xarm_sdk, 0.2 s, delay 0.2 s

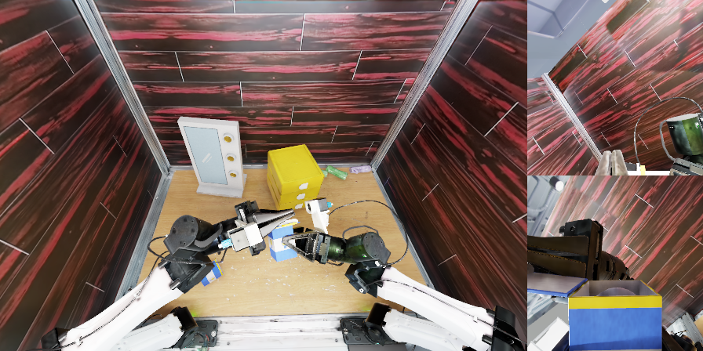R 146 6 405, 7 95 32, 58 22 -79, 49. L 147 7 513, 13 -92 37, -76 -34 -56, 0. Camera -76 60 882, 66 -2 -75, -2 -100 1
right.set_servo_cartesian([145.7, 5.7, 404.8, -68.2, -32.1, -16.0])
right.set_gripper_position(477)
left.set_servo_cartesian([146.7, 7.0, 512.7, -56.5, -47.7, 162.2])
left.set_gripper_position(0)

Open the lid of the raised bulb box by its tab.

right.set_servo_cartesian([143.7, 2.9, 413.7, -65.9, -33.1, -17.3])
right.set_gripper_position(455)
left.set_servo_cartesian([141.5, 7.0, 511.9, -56.1, -47.3, 160.6])
